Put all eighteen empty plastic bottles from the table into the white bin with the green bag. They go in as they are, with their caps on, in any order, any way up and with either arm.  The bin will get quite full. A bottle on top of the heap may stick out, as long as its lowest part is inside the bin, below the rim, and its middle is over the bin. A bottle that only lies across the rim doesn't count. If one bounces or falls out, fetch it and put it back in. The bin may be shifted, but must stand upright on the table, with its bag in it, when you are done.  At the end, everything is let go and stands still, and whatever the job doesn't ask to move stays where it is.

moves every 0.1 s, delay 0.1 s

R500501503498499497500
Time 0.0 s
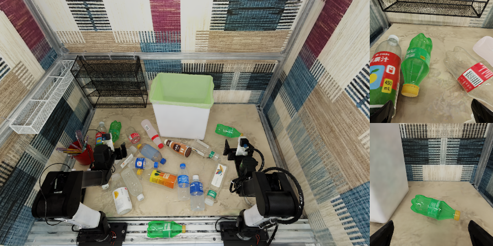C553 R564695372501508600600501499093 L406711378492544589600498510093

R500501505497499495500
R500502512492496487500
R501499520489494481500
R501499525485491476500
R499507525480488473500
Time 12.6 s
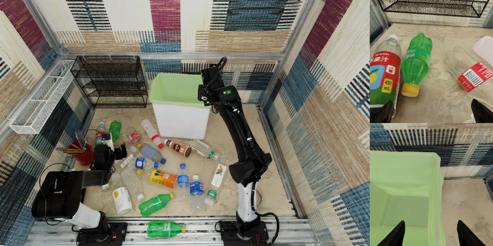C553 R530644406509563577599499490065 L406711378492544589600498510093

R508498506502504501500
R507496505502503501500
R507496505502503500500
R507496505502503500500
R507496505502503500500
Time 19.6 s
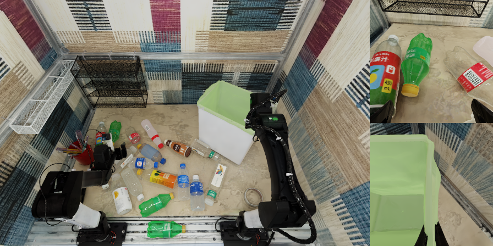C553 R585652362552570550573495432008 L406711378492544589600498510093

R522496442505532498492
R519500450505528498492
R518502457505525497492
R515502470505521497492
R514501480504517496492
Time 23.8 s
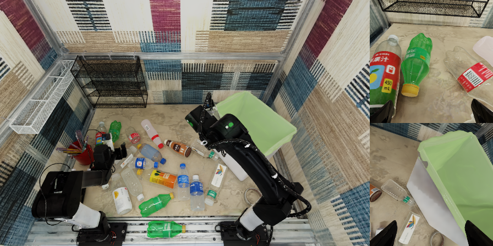C553 R530647355533570563588453506088 L406711378492544589600498510093

R438556516470468490505
R438560516469468493500
R440564517469468496500
R443568518469468498500
R448571517469468500500
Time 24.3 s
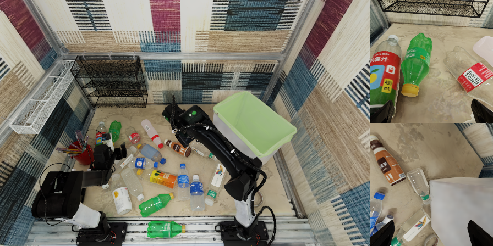C553 R508670365523587544572454553092 L406711378492544589600498510093

R451573516469468502500
R460569511472472503500
R467564505475476503500
R480548497480483502500
R487534494485488502500
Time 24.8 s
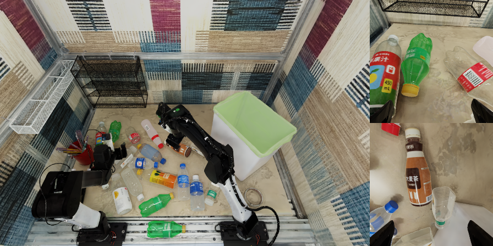C553 R495696374515597521552474581092 L406711378492544589600498510093

R493518492490493503500
R495509492493495503500
R497507493494497502500
R498507492494498502500
R499507492494498502500
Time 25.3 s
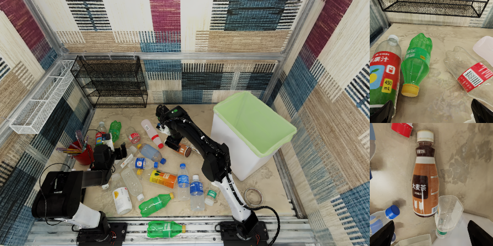C553 R494699374513597518549477584092 L406711378492544589600498510093

R499507492494498502500
R499506492495499501500
R499502495496499501500
R500500496
R500500498
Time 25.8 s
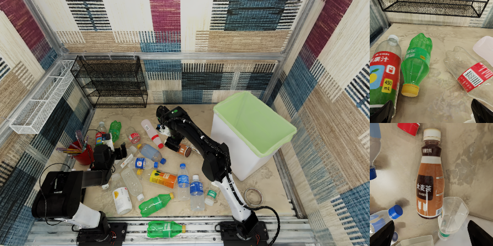C553 R493701373511598514548482586092 L406711378492544589600498510093

hold
hold
hold
hold
R501502500
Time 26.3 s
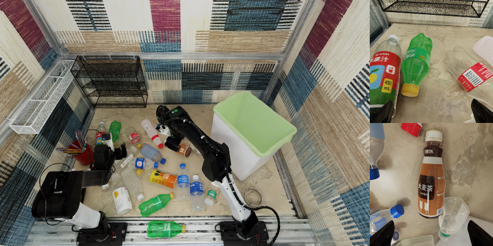C553 R493700372510598514548483586092 L406711378492544589600498510093

R501503500
R501503500
R501511502
R501519503
R502536507500499499500
R500545512
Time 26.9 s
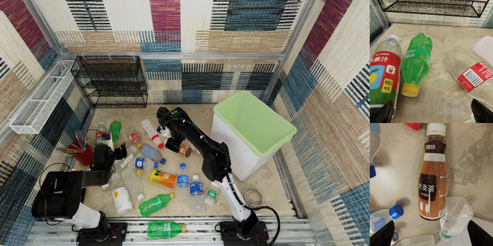C553 R495707371514599510547485587092 L406711378492544589600498510093

R499545516505499502500
R496542518507499504500
R494530517507499505500
R493519516507499505500
R493509514507499504489
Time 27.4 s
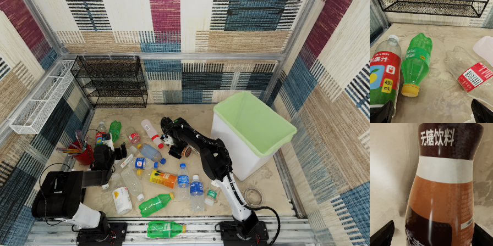C553 R496724374514599510547485587092 L406711378492544589600498510093

R495507509505500503489
R498506506503500501470
R499506504502500500476
R500503503502500500460
R500501502502500500471
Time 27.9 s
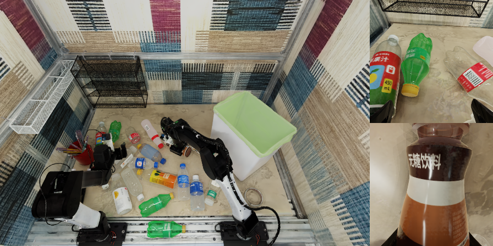C553 R495726376512599513547483587057 L406711378492544589600498510093

R500493502501500500474
R500485502501500500474
R500462502502500500474
R502442502503501501490
R509425497505504502490
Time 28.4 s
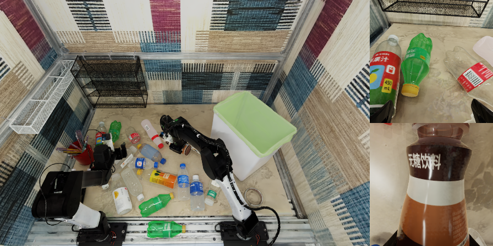C553 R494718378510598515547482586056 L406711378492544589600498510093

R518416491507506502490
R528409484509509502490
R531397484513512505490
R533392485518514508490
R535394485519515510490
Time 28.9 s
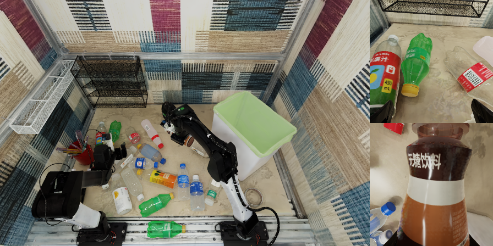C553 R500688375507597523555476580056 L406711378492544589600498510093

R539401484520515511490
R540406485521516513490
R545410485521517515490
R547410487522518518490
R552413490521519521490
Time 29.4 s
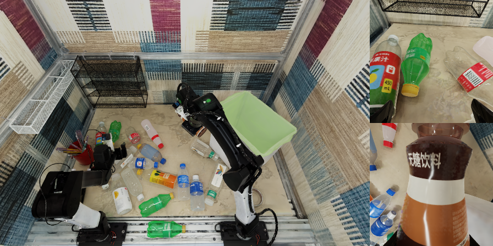C553 R514655369499590544572470563056 L406711378492544589600498510093

R556418491520520523490
R563431494516520524490
R566443496513519525490
R570462501508518525490
R569477504504517526490
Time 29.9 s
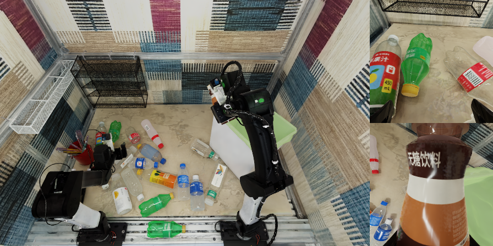C553 R544633369495579561593481532056 L406711378492544589600498510093

R561497505498514526490
R551513507494512525490
R537535505488508522490
R528549503484506519490
R517563502483502510490
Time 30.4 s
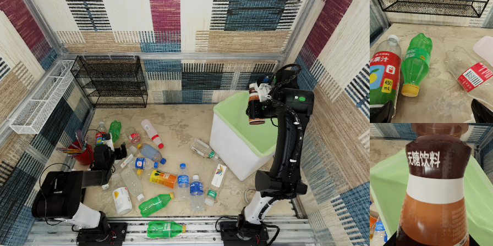C553 R573647368487588545599513504056 L406711378492544589600498510093

R511565502486498501490
R507568501489493493490
R509564500494489486490
R510560500498484482490
R509559501499479481490
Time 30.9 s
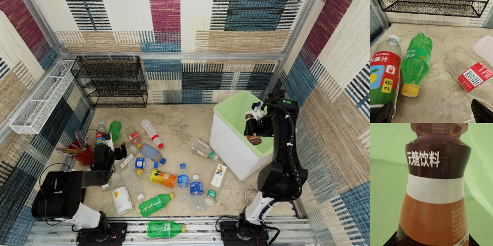C553 R576679364486598517599513507056 L406711378492544589600498510093

R508556503500476482490
R507554504500475483490
R506548504500476486490
R504546504500476489490
R503538504500480492490
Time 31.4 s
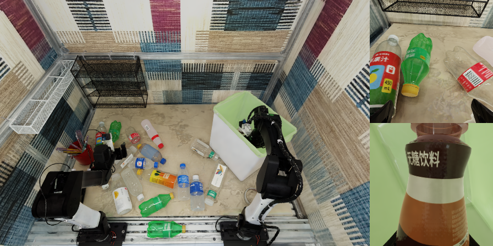C553 R577702361498600505594500534056 L406711378492544589600498510093

R501530503500483494490
R499519504501487496490
R498514504501490497490
R498509503501493497523
R497506501501495498523
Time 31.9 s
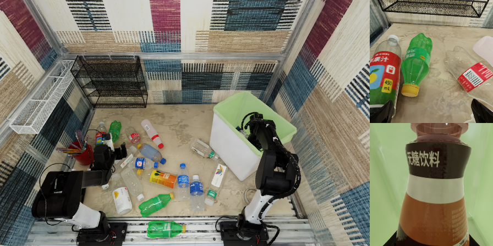C553 R578711361501600502588498547058 L406711378492544589600498510093

R497503500501497498520
R497502499
R497502499
R496502499
R497501499
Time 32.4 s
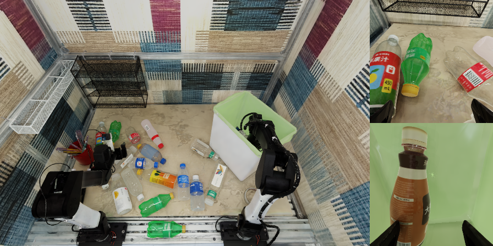C553 R578712361502600502587498548078 L406711378492544589600498510093

hold
R500498501
R500497502
R500497502
R500497501
R500497501
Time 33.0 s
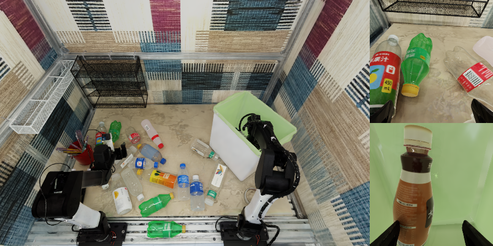C553 R577713361502600502587497549078 L406711378492544589600498510093

R500497500
R500498500
hold
hold
hold
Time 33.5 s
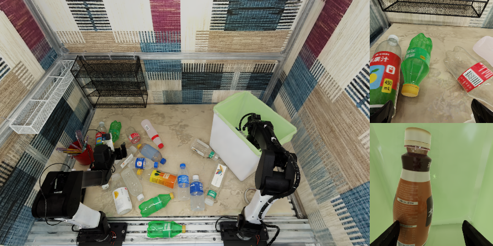C553 R578712361502600503587496549078 L406711378492544589600498510093

R499496501501502502500
R499493504503505503500
R496481513508511505500
R493470521513516508500
R490454529520519510500
R488443534524520512500
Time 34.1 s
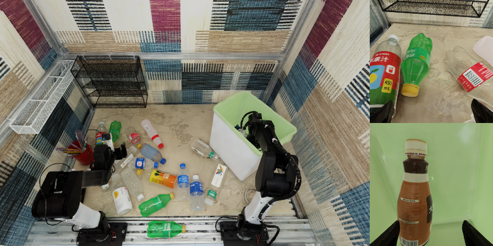C553 R576706364500599511592496540078 L406711378492544589600498510093

R489435533526519513500
R489432532525519515500
R490431527523519518500
R492430523520519520500
R491429518516518524500
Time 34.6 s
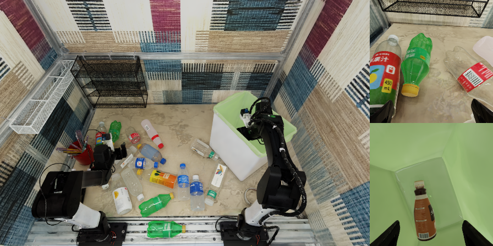C553 R572682373493591541598499518078 L406711378492544589600498510093

R491429512512518527500
R486432505507517531500
R482436499503515533500
R473442493501504528500
R467449491501495522500
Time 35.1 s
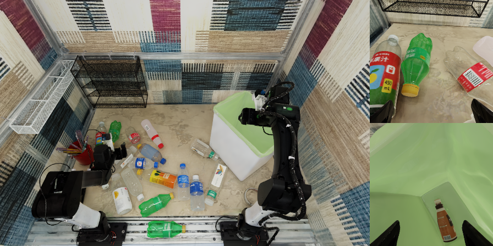C553 R568652376477578559596526503078 L406711378492544589600498510093

R465467490502484510500
R465480491503478501500
R463491492505473492500
R464493494508470488500
R466496495510470485500
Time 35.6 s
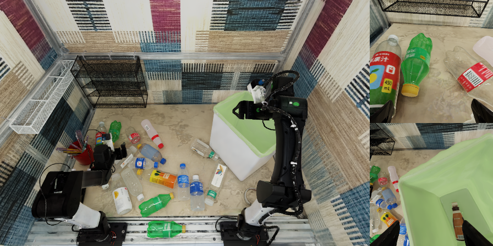C553 R555640371463574557593525527078 L406711378492544589600498510093

R467497497511469483500
R468500498511470481500
R470501499512471480500
R472505500512472479500
R472508502512472478500
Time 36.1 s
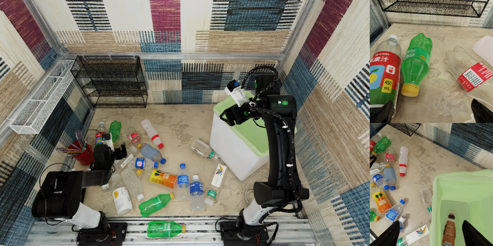C553 R541638367458575551577500563078 L406711378492544589600498510093

R472510503513473477505
R472512504513474477505
R471517505512475475505
R470521508511476474500
R470532512507479473500
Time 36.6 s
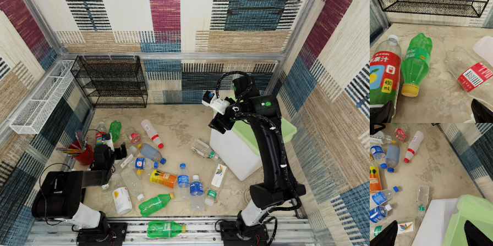C553 R527641364462580547545472585084 L406711378492544589600498510093

R471541517503483473500
R476555523497491474500
R480564525492499475500
R487570527489509478506
R491571526487516481506
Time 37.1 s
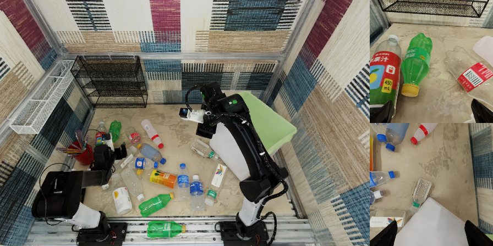C553 R516659368482591537521467592087 L406711378492544589600498510093

R496570524486523485505
R499568523486528487500
R501567521486530490500
R502565519487532492500
R503558515491528494500
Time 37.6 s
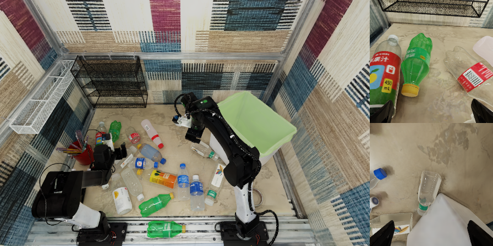C553 R514686375505598519542480589091 L406711378492544589600498510093

R504551512494523496500
R505539510497516497500
R505533509498511498500
R503525509499507499500
R503520508499505499500
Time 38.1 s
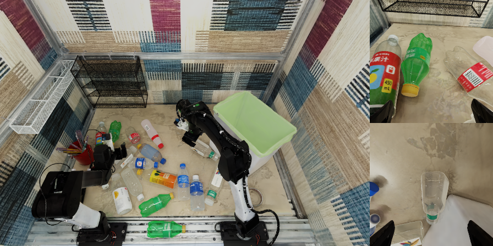C553 R514697375511599513556483581091 L406711378492544589600498510093

R502515507499504499500
R503513507499504499500
R503514506498503498500
R503512505498503498500
R503508504
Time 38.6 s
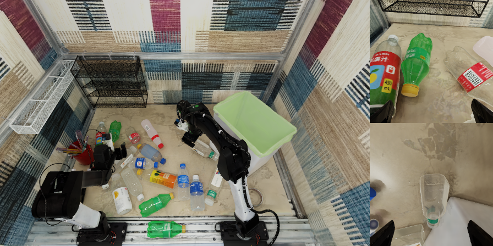C553 R515701376512599511558483580091 L406711378492544589600498510093

R501501503
R500495502
R499495501
R499496500
R500497499
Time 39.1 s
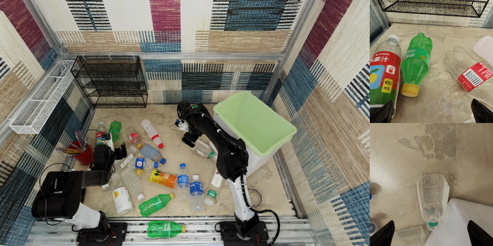C553 R515702377513599511559483579091 L406711378492544589600498510093

R500498499
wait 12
R502507500500499500500
R504516501500498500500
R506532503501496500500
R508543508502494501500
R506548513503494502500
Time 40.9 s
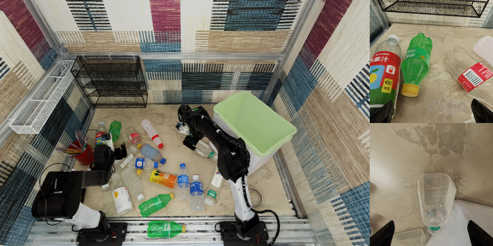C553 R518713375515599508556485581091 L406711378492544589600498510093

R502548518505496503500
R497535519506497504500
R495529516505498503500
R495521512503498502488
R497520508501498501488
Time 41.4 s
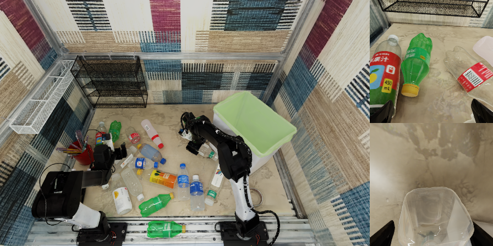C553 R519721379512598514555482581087 L406711378492544589600498510093

R499520504499499500470
R500521501497499499476
R501518500497499499460
R501516499496499499472
R497508496496499499477
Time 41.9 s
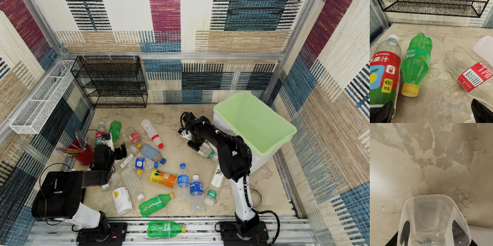C553 R519722380511598516555481581053 L406711378492544589600498510093

R493501494496499499477
R485479490497499500477
R478459486498499501490
R476437481498500505490
R480422476498500508490
